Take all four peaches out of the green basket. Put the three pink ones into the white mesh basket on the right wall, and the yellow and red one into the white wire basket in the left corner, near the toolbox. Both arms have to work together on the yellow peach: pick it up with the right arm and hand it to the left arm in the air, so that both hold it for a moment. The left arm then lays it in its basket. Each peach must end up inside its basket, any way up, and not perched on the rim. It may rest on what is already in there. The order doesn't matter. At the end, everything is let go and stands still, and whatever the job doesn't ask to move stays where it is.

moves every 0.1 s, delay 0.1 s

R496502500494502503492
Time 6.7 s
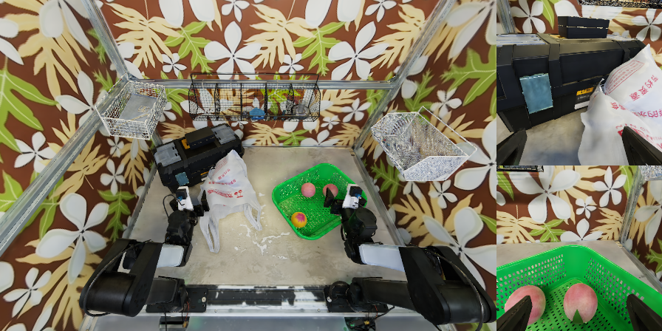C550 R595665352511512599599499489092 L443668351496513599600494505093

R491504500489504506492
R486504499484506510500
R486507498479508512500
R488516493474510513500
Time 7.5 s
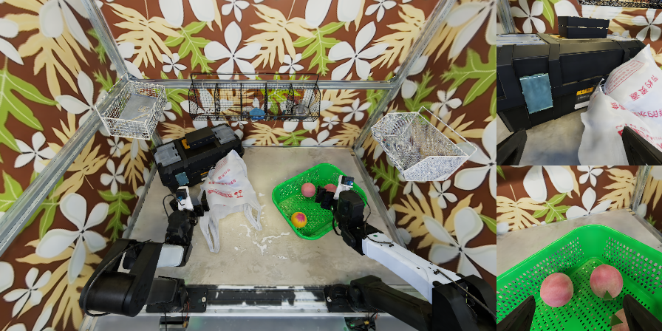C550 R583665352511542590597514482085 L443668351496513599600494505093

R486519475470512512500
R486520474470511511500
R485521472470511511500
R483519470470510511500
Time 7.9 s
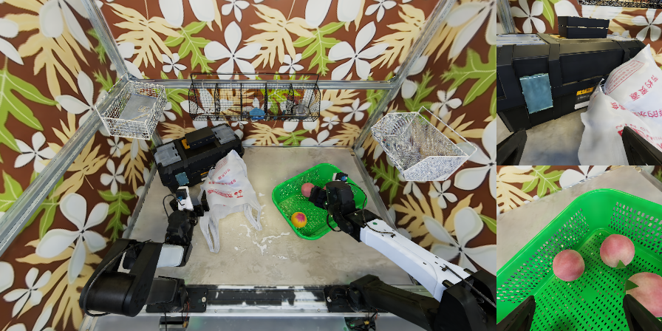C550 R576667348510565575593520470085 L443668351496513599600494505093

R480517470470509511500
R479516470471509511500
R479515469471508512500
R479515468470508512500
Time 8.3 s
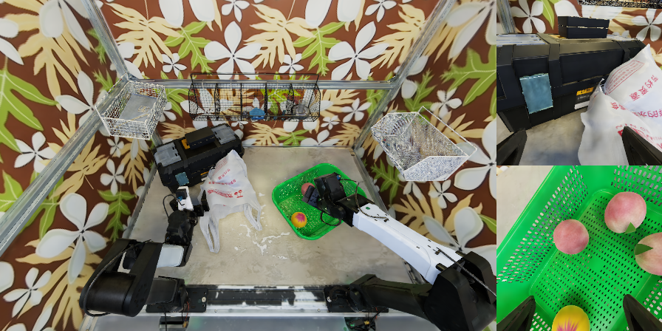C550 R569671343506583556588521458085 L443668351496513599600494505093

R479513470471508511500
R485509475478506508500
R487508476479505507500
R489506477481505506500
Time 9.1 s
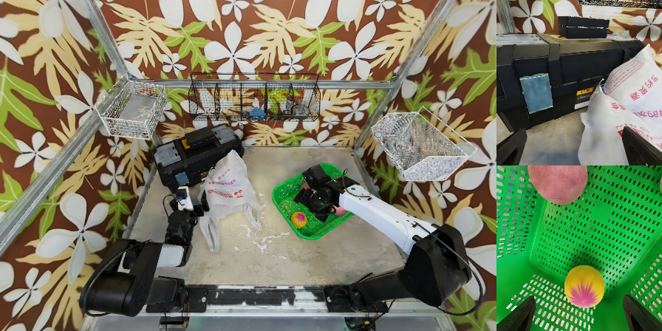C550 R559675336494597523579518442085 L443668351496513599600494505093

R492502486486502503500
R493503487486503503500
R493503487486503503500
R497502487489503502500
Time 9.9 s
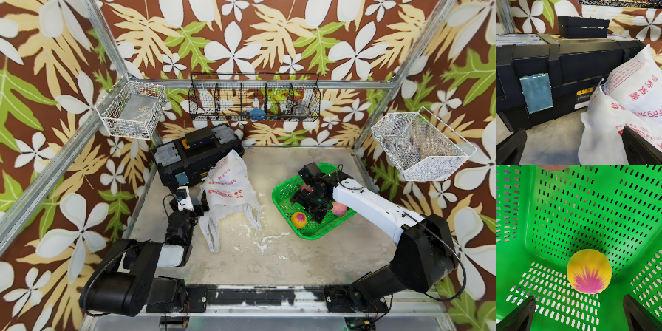C550 R554677333488599510576516437085 L443668351496513599600494505093

R503499493495501499500
R502499494496500499500
R502500495497500499500
R501501497
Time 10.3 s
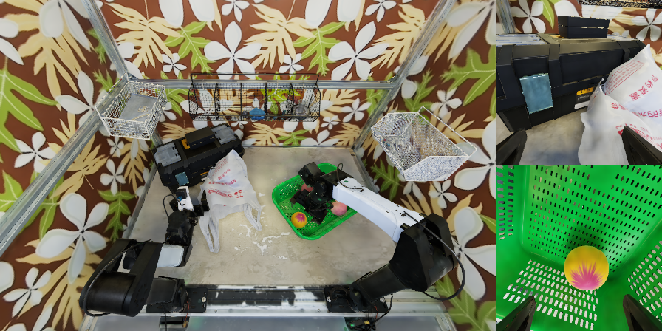C550 R554676331488599506576513437085 L443668351496513599600494505093

hold
hold
hold
hold
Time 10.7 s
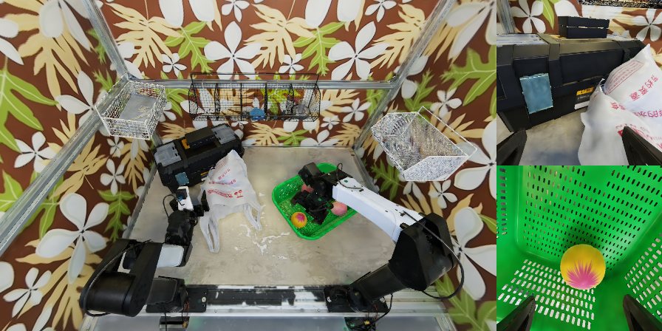C550 R554676331489599505576512436085 L443668351496513599600494505093

R499514501
R498525501
R498533500
R498533499
R498527501
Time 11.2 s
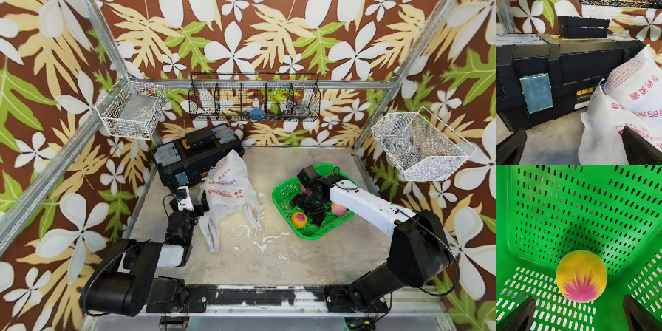C550 R555682331489599504576511436085 L443668351496513599600494505093

R497522502
R497520501
R498517501
R498516499
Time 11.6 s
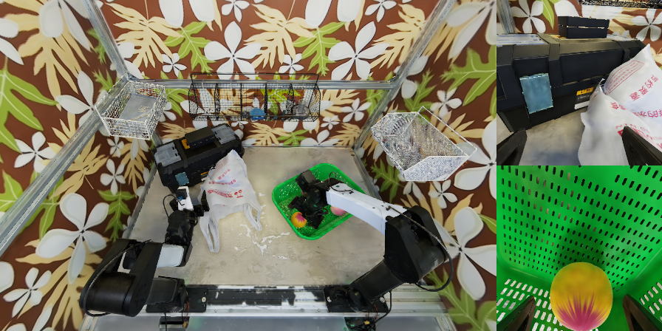C550 R554688331489599505576512436085 L443668351496513599600494505093

R498515498
R499515497
R499515497
R500513497
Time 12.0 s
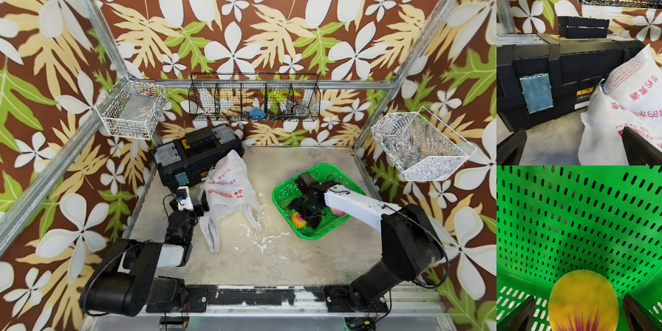C550 R554691332488599506575513436085 L443668351496513599600494505093

R500510496
R500508496
R500507495
R500507495
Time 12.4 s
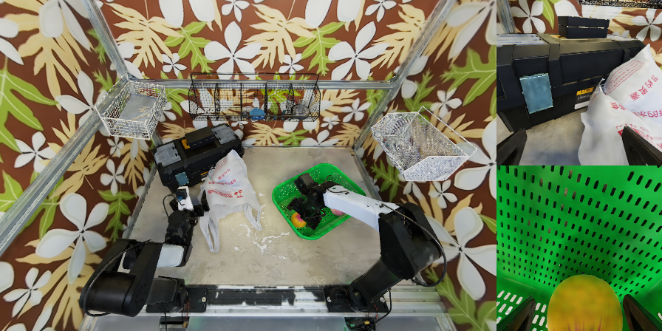C550 R553692332488599506575513436085 L443668351496513599600494505093

R501507494
R501505495
R501503498
hold
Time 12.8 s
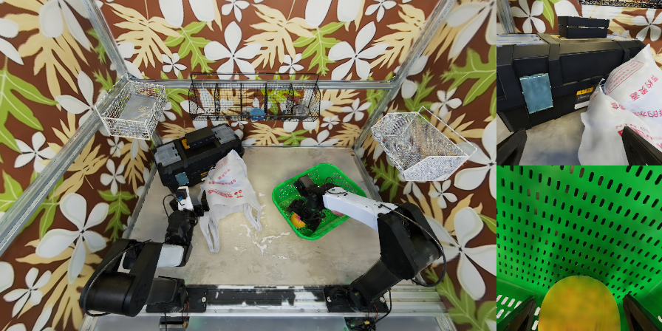C550 R554694331488599505576512436085 L443668351496513599600494505093

hold
hold
hold
R500500500500500499460
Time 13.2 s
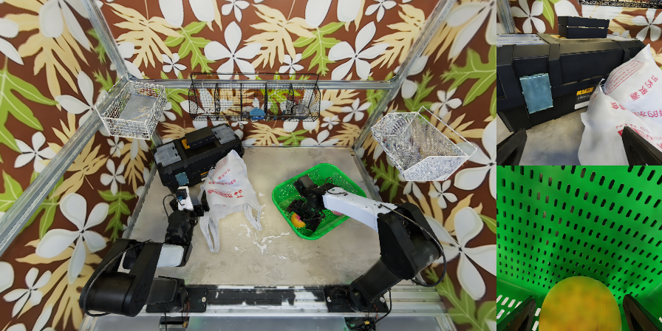C550 R553694331488599505576512436085 L443668351496513599600494505093

R500500500500500499460
R501500500500500499460
R501500500500500499460
R501500500500500499460
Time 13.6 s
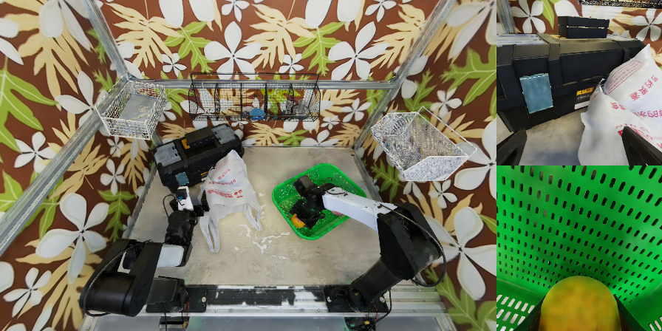C550 R553694331488599505576512436056 L443668351496513599600494505093

R501500500500500499460
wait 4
R501489500502497502490 L505493501501504501500
R501478500503494505490 L511486502502508502500
R499462503506490508490 L518476503504513504500
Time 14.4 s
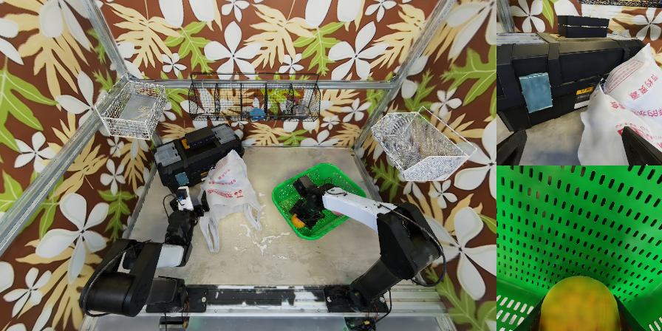C550 R554694330489599505576512437056 L444668351497513599600495504093

R495447506510485512490 L524468505506517505500
R489437514513483515490 L527465507506520506500
R484434517515480517490 L528467507506521507500
R479440518514480517490 L529471506505520507500
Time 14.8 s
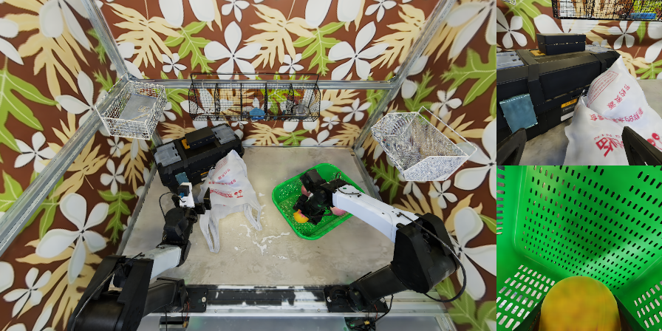C550 R553682333481598512582522447056 L449659352511508599599498489093

R477446516513480516490 L529474505504520506500
R479456513511483514490 L523478504503516505500
R477457514511484514490 L522476503504516505500
R474456517512484514490 L522474503505516505500
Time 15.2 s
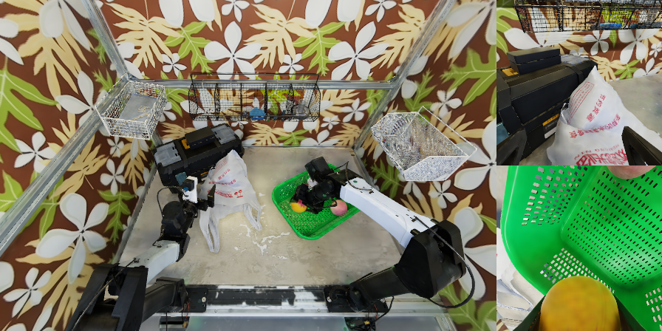C550 R549669337468593517585536462056 L457653353528506596596503472093

R475459518512486514490 L520475503505514505500
R472461520512485514490 L521473503506515505500
R470464520512484514490 L522473502506516505500
R471466520512485513490 L520474502506514504500
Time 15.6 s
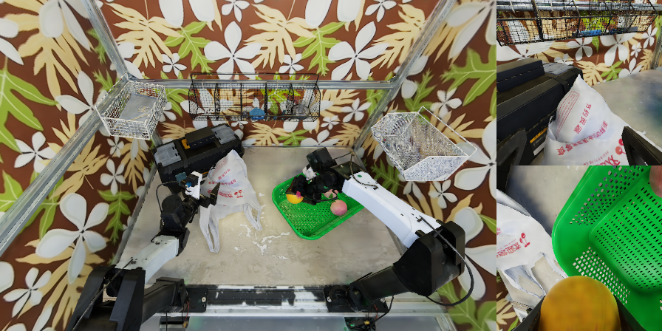C550 R543659342458588521585547476056 L462648355540504591591507459093

R469463521513485514490 L521474502506515504500
R466461523514485516490 L522475502506515505500
R468463523514485515490 L521478503505514505500
R465461523515484516490 L522479503504515505500
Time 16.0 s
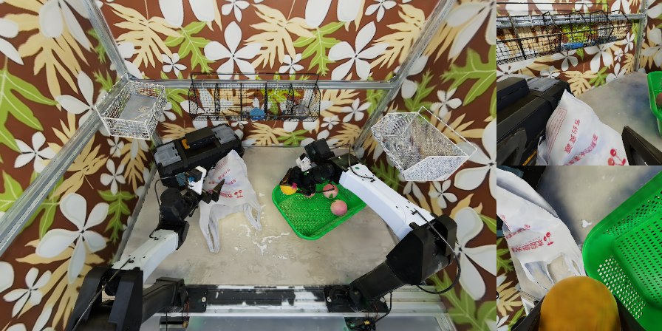C550 R536653349448582522582555488056 L468641356552501585585513448093

R462460522516483516490 L524480503504516505500
R464461520516485516490 L522482502504514504500
R462460520516484516490 L523481502504515505500
R461457521517484517490 L525480501504516505500
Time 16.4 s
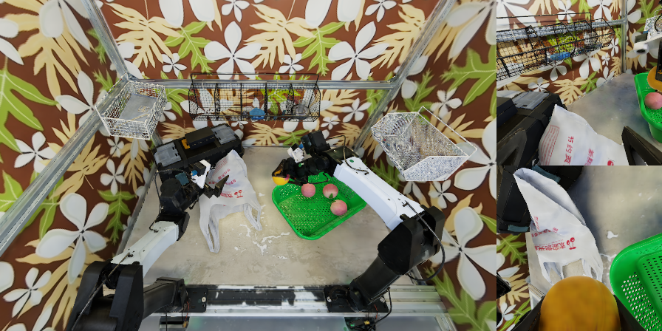C550 R528646355438575523577564502056 L473636357562500578577518439093

R464459520516485516490 L523481501504515504500
R464458518517484517490 L524480500504516505500
R463457517518483517490 L526482500504517505500
R467459515517485516490 L523483500504515504500
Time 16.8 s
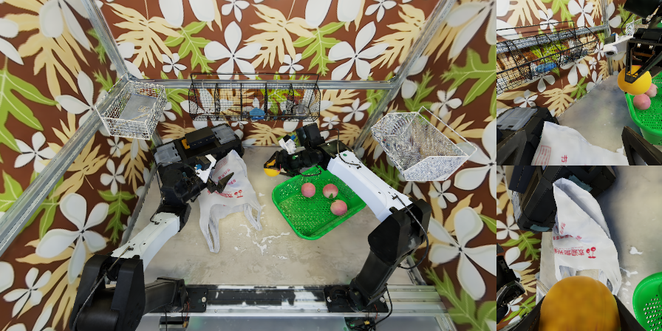C550 R519640361428566523570570516056 L479631358572500569567523430093

R469460513517485516490 L521484500504514504500
R472461509515486515490 L519487499503512504500
R474461509515486515490 L518486500503512504500
R476463507515487514490 L516487499503510503500
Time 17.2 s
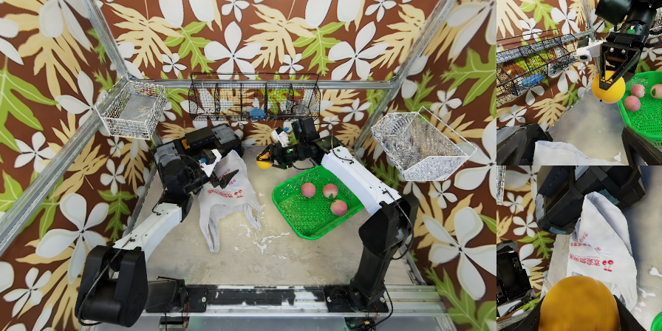C550 R512634365421557521561574528056 L485626359580500560557528423093

R482469503513489511490 L511492499502508502500
R484470502512490511490 L510494498501507502500
R486471502511491510490 L510493499501507502500
R486471503512491510490 L510491500502506502500
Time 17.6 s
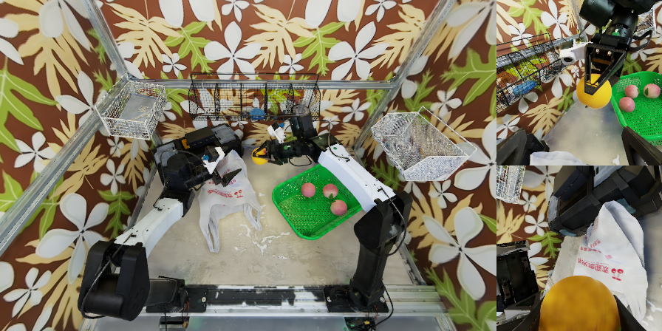C550 R509631367416551520555576535056 L488625360584501554552530420093

R486471502512491510490 L510490500502506502500
R486472501511491510490 L509491500502506502500
R486471501511491510490 L509491500502506501500
R488473501511491509490 L508493499502505501500
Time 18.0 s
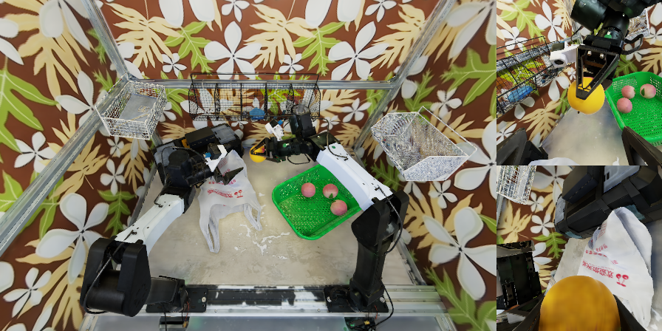C550 R506628368414548519551577539056 L490623360586501551548531418093

R490475500510492508490 L506494499501504501500
R492478499509493507490 L505494499501503501500
R493479499509494507490 L504494499
R493480498508494507490 L504495499
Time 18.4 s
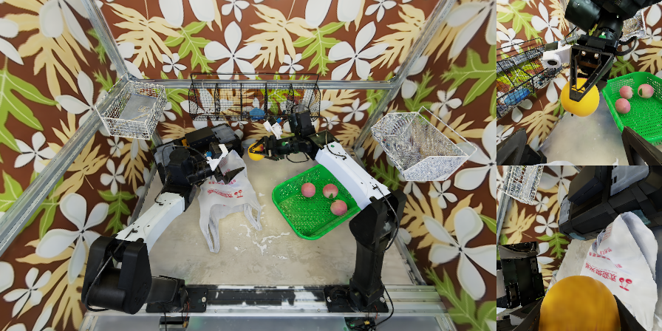C550 R505627368413546518549577541056 L490623360587502549546532417093

R494480498508494507490 L503495499
R495483498507495506490 L502496500
R496486499506497504490 L501497500
R498490500504498502490
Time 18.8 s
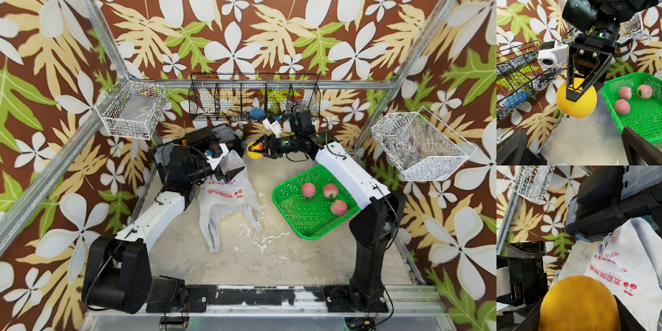C550 R504624368410541516543577547056 L491621360588502548545533417093

R500493499
R501497499
R501503500
R501504500
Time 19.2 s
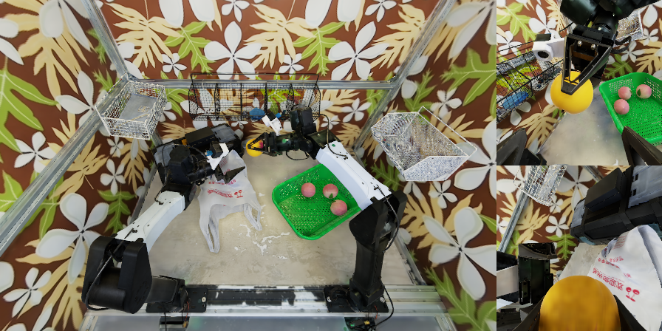C550 R503621368409538516541576551056 L491622360588502547544533416093

R501504500
R501504500
R501504500
R501504500
R501503500
R501503500
R501503501
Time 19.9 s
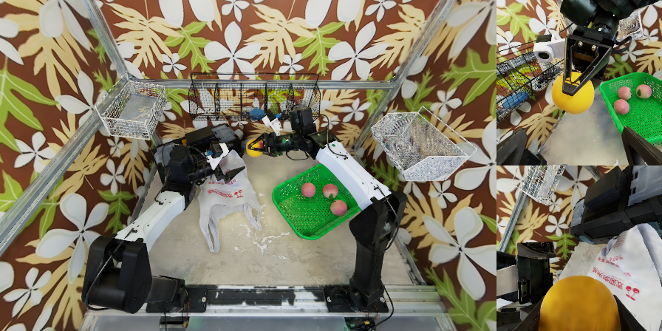C550 R503621368409539516541576550056 L491621360588502547544533416093

R501502501
R500502501
R500502501 L513499507
R500502501 L525498514
L531498518
L518499514
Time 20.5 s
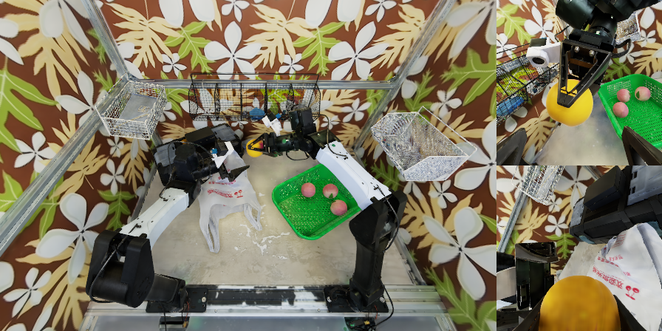C550 R503622368409539516541576550056 L497621361590502544541533415093

L511500513500496500500
L510499512500496500500
L512499513500497500500
L513500511
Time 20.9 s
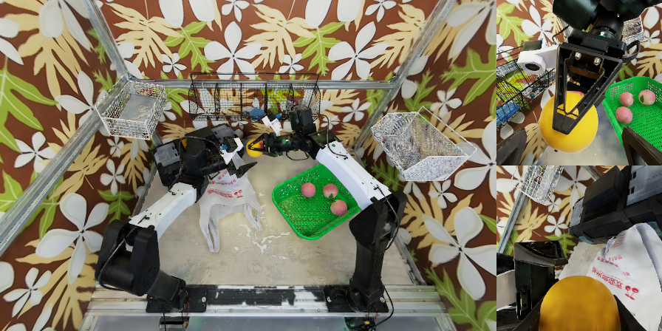C550 R504622368409539516542576550056 L503620365589501545542534416093

L509501510
L507501509
L506501508
L506501508
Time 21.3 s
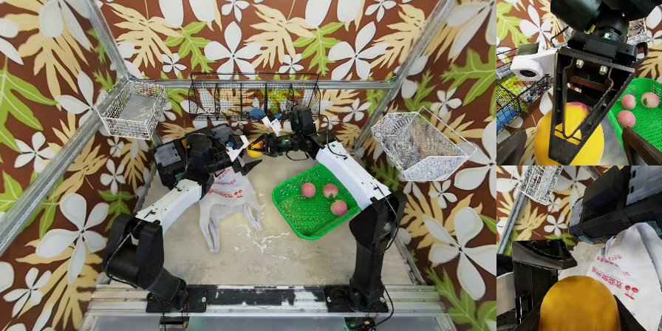C550 R504622368409539516542576550056 L507620367589501545542534416093

L506501507
L505502507
L502502505
L500502504
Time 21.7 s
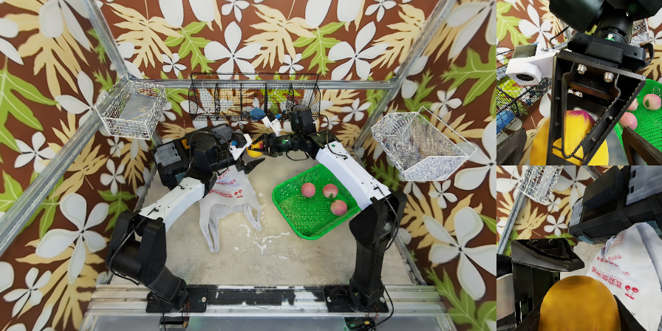C550 R504622368410539516542576549056 L509620368589501545542534416093

L499502503
L499502503
L499502503
L499501502
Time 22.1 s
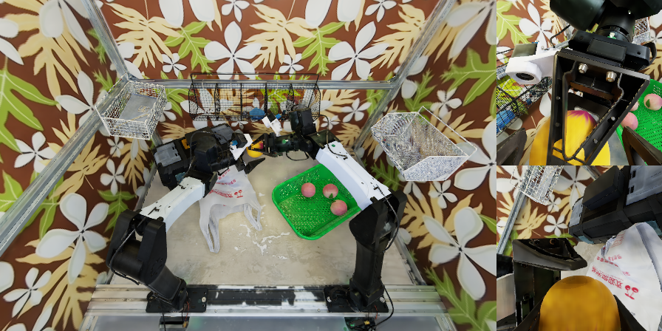C550 R504622368410539516542576549056 L509620369589502546543533416093

L500501502
hold
hold
hold
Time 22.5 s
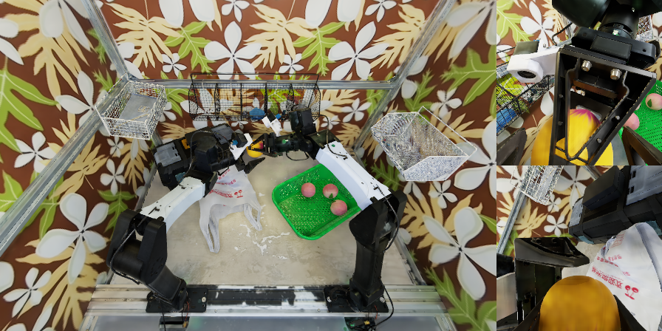C550 R503622368409539516542576550056 L509620369588502547544533416093

hold
hold
L500500499500500500460
L500500499500500500460
L500500499500500500460
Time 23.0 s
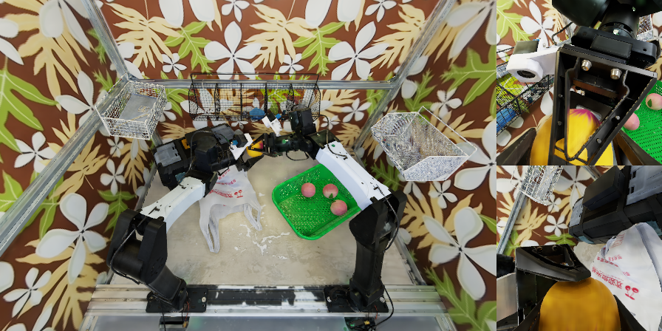C550 R503622368409539516542576550056 L509620369588502547544533416065

L500500499500500500460
L500500499500500500460
L500500499500501500460
L500500499500501500460
